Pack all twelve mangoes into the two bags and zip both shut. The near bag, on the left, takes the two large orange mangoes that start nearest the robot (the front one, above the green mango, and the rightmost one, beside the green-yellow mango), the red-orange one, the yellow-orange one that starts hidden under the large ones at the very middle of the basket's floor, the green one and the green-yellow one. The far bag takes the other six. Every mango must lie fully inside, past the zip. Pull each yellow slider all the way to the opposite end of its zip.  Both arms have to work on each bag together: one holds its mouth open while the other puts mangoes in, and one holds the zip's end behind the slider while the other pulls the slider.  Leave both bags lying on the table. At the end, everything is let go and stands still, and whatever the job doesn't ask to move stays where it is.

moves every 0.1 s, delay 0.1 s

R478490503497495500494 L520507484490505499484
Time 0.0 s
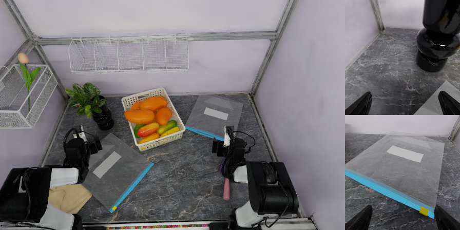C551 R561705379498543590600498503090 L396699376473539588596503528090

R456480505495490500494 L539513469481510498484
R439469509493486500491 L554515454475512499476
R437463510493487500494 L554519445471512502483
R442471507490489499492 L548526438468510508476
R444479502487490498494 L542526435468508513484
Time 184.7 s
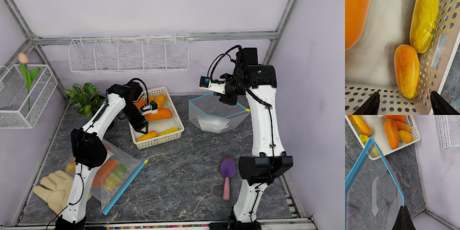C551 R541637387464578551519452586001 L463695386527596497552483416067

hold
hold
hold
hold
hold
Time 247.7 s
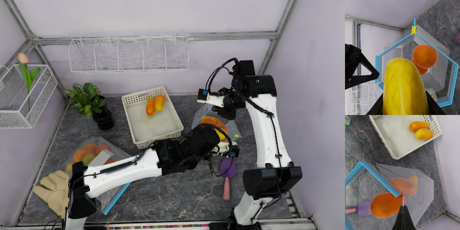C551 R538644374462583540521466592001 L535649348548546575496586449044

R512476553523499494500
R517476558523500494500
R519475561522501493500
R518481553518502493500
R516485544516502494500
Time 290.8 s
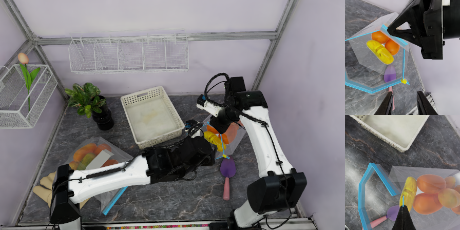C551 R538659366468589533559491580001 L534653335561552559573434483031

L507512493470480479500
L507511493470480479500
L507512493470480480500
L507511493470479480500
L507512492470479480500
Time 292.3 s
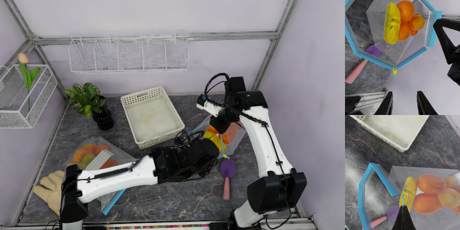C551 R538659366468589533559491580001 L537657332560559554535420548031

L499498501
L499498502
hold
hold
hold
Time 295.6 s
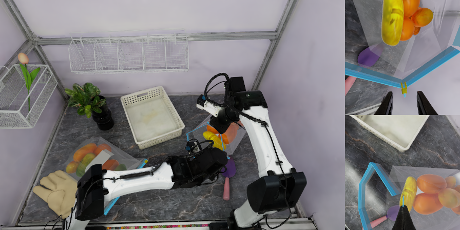C551 R538660366468589533559492580001 L547670336561553558534416541031

hold
L503502502
L506504503
L508505504
L509503505
L507494505
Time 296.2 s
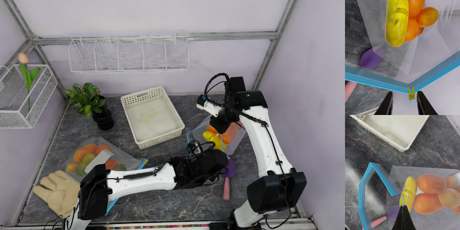C551 R538660366468589533559492580001 L549676337560555558537417542031

L507490506500500497500
L508489507500500497500
L508491508500500497500
L505493505500500498469
L503494504500500498469
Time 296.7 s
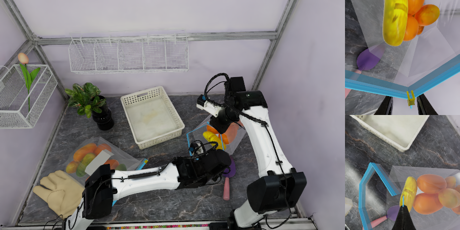C551 R538660366468589532559492580001 L551675338560554559535416541012

L503492503500500498489
L502493503499500498494
L502492503499500498494
L502493503499500498494
L502493502
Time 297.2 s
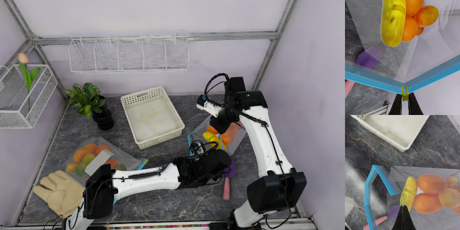C551 R538660366468589532559492580001 L551675338560554559535416541007

L501494501
L501494501
L501494501
L501495501
L501495501
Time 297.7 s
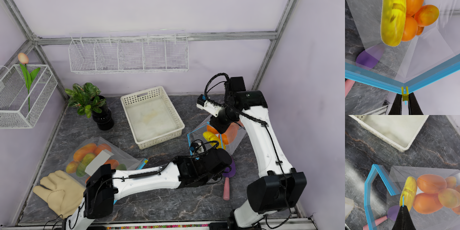C551 R538660366468589533559492580001 L551675338560555558536416542007

L501495501
L501495501
L501495500
L501495500
L501496500
L501496500
L501496500
L501496500
L501496500
L501496501
L501496500
L501496500
L500496501
L500497501
R500501500500499500514 L500497501
R500501500500499500513 L500497501
R499501500500500500508
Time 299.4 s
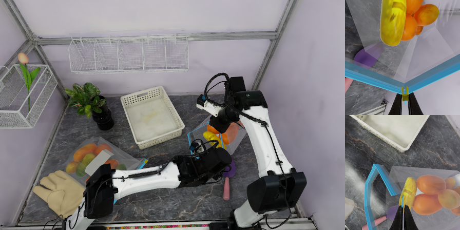C551 R538659366468589533558491581013 L552673338562553558533415542007

L497503499
L496505499500500503494
L496505499500500503494
R502491495 L496505499500500503494
R504481490 L496505499500500503494
R510472481 L496505499500500503494
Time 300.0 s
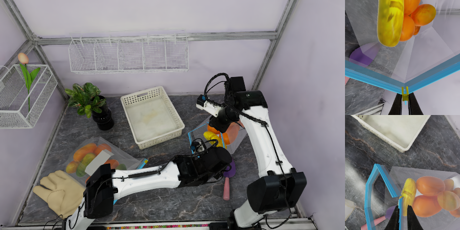C551 R538658366468589533557490581013 L553673338562552558532415542007

R514468474 L496505499500500503494
R518478469504500505506 L493504503500502503494
R520484465510499509506 L491502508500504503494
R517489465520496513512 L488500512500506502494
R511488473529493514509 L488497515500508501494
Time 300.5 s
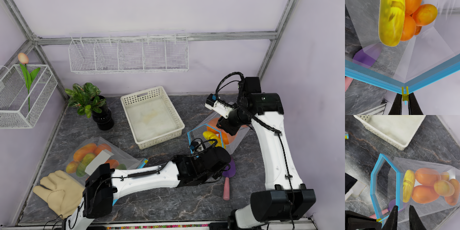C551 R546652356464584541561488578023 L550674340562554557535416541007

R506488482536490513513 L489496514500508500494
R504487488540489510509 L492494512500509499494
R503488490542488506507 L494494510500510499494
R502489488543488502500 L494495509500510499494
R501495486544487497500 L497496506500508499494
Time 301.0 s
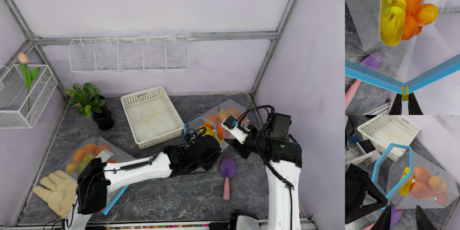C551 R551654347453556568560465571038 L545672346565556551539417540007

R500500484544487494500 L501498501500506498494
R500512482543487489500 L503498497501505498494
R499520481542488486500 L504499496501504498494
R497524482538488484500 L503497497501503498494
R496526483534489484500 L503495498501503498494
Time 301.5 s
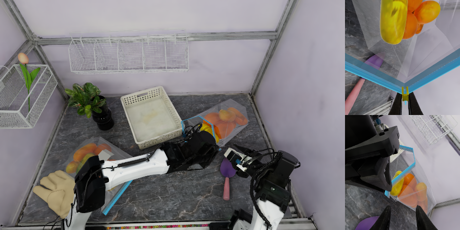C551 R554666340451524584551430550038 L544673347567556549541418539007

R495510489525491487500 L503495499501502498494
R495498494517493491500 L503495499
R495488497511494494500 L502496500
R497492498506496496500 L501497500
R498496498503498498500
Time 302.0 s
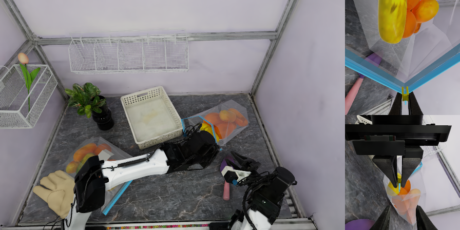C551 R553670337446512584539416538038 L545672346568555548541417537007

R499498498
R500498499
hold
hold
hold
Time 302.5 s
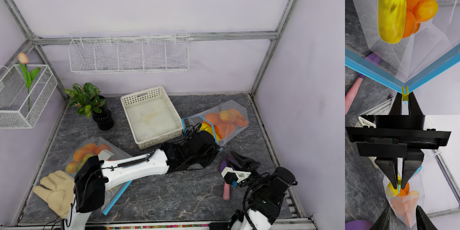C551 R553669337446512583538415537038 L545672346569555548541417537007

R498503505
R495507511
R495511516
R497513519499503501500
R503509517499505501500
